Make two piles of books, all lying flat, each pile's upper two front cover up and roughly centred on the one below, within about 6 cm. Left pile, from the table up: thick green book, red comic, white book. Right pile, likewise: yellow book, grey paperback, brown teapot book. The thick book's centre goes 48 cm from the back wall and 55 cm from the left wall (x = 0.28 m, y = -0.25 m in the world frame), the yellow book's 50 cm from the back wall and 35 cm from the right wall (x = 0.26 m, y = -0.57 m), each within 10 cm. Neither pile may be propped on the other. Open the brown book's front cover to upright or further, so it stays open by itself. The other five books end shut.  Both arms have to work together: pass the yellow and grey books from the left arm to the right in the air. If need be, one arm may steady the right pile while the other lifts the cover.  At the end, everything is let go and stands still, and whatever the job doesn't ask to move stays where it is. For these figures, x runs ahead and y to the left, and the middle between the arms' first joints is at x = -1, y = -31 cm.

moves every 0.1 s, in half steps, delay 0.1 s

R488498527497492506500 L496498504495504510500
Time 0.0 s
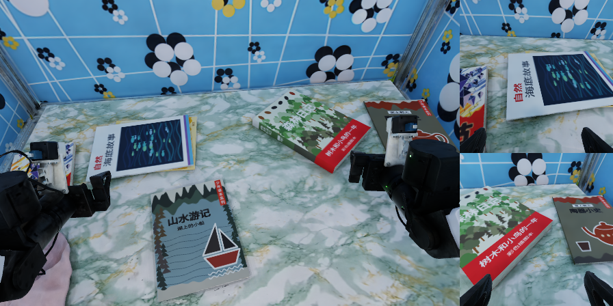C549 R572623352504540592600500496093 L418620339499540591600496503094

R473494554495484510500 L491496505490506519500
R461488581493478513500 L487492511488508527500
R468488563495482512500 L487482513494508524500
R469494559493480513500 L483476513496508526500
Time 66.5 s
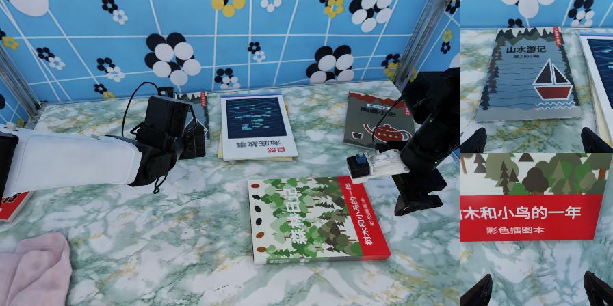C549 R573628331492600497498503600093 L460624369492560580600502508093

R500562496 L498504498
R500566496 L498504498
R490554497 L498504498
R478540496
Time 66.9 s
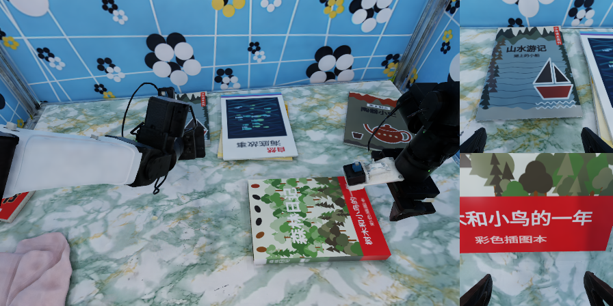C549 R573633331492600497498503600093 L460624369492560580600503508093

R472530498 L471498489497504510500
R472528494 L444494479496510518500
R481530490492502501500 L432492476496512524500
R481530488492502501500 L421486481498514528500
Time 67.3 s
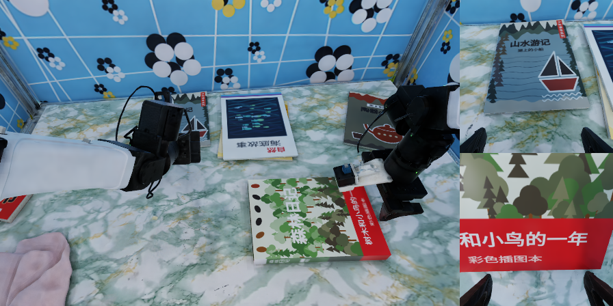C549 R569634332492600498497501600093 L456625366491562578600507506093

R479532488492502501500 L423486481499518530500
R477532490492500501500 L434492480498520528500
R455532490492498503500 L430492480497520530500
R433530490491494505500 L428490479497522532500
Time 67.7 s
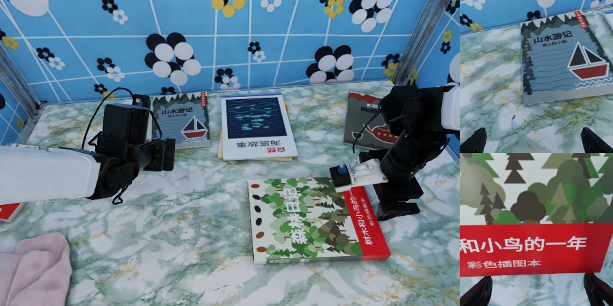C549 R569634332495600498498501600093 L443623362488562578598519500093

R420530491491494509500 L434492480497520530500
R410528492491494513500 L430492480497522532500
R411526490491494513500 L430490480497522532500
R417524491491496513500 L434492480495522530500
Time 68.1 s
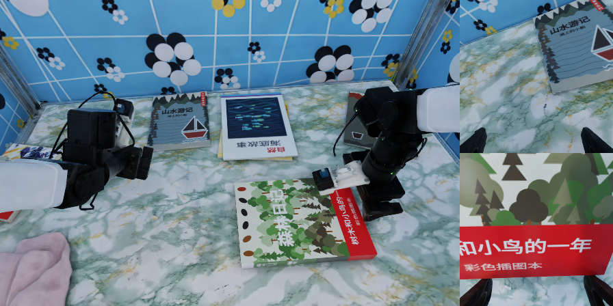C549 R559635332498600498493502600093 L429622357486562577594533491093

R411522490491496513500 L432492480495522530500
R409522488491496513500 L432492480495524532500
R415522488491496513500 L436496478495522530500
R413522486491496515500 L434496478495524532500
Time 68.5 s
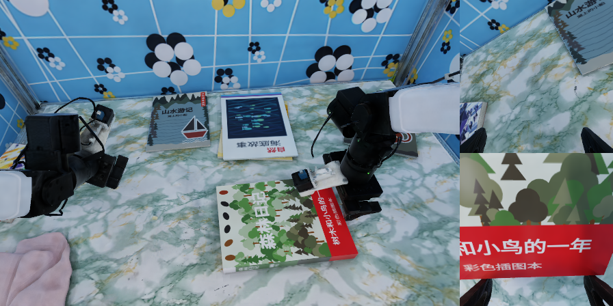C549 R551635333498600499490501599093 L418620353483561577589544485093

R411524486489496513500 L432494478495524532500
R415522488489496513500 L436494480495524530500
R409522486491496513500 L434494478495524530500
R409522484491496513500 L434494478495526532500
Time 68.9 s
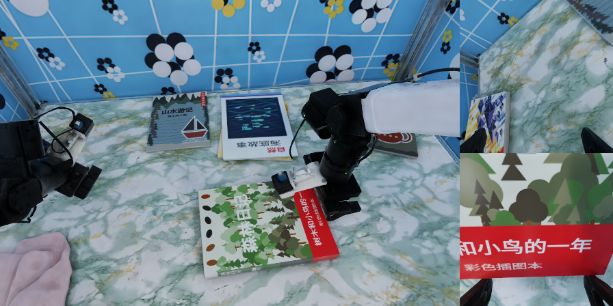C549 R541635333499600498487502599093 L406619349480561577581555478093

R415522484491496513500 L440496479495524530500
R411524484489496513500 L436494478495524530500
R409524484489494513500 L436494478495526532500
R413524484489496513500 L440496479496526528500
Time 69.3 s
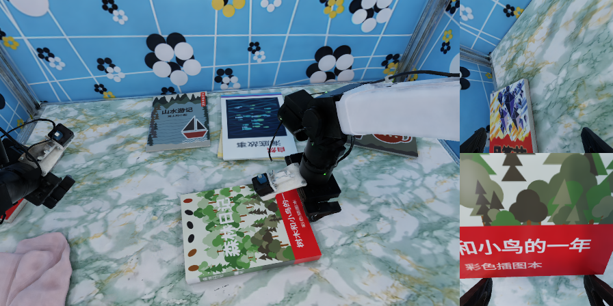C549 R532635332499600498483502599093 L394618344478560577570565470093

R409524482491494513500 L438496478495526530500
R407524480491494513500 L436496478495528530500
R411524480491494513500 L442496479496526528500
R407524480491494513500 L438494478495526530500
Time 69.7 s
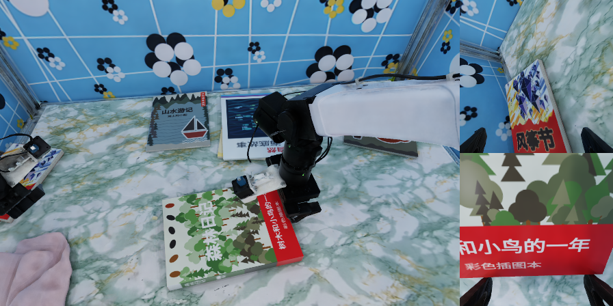C549 R522635331499600498480502598093 L382617339475559577559572464093

R407524480489494511500 L437492480495528530500
R411526480489494511500 L441492485496526528500
R410526478489494511500 L435492486495526530500
R410526476489494511500 L433494488493528530500
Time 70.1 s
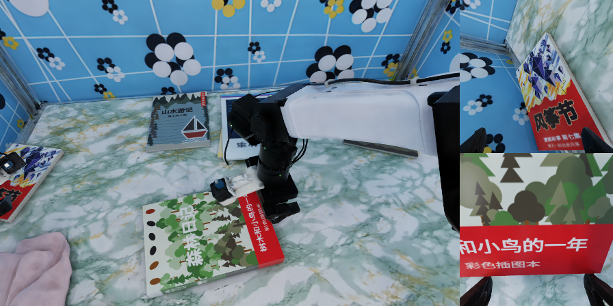C549 R512634331499600497476502597093 L370615334473556578545579459093

R414526476489494511500 L435502488492526525500
R426528477491496511500 L433512484490526525500
R440528479491498511500 L435522482490528523500
R452530480489500511500 L441526483490526521500
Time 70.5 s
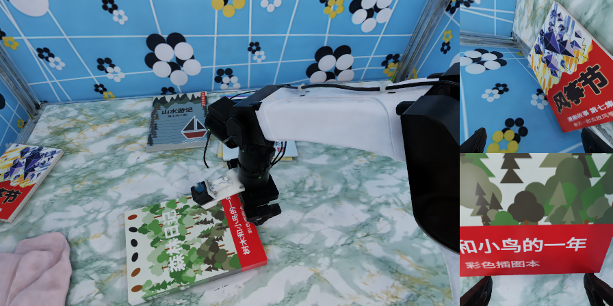C549 R504634329499600497473502596093 L358612331471553580529584454093

R451530482489500511500 L451550492493522515500
R449530481491500511500 L464572501493520509500
R447530481491498511500 L473574506495516506500
R449530483491498511500 L481548506500512504500
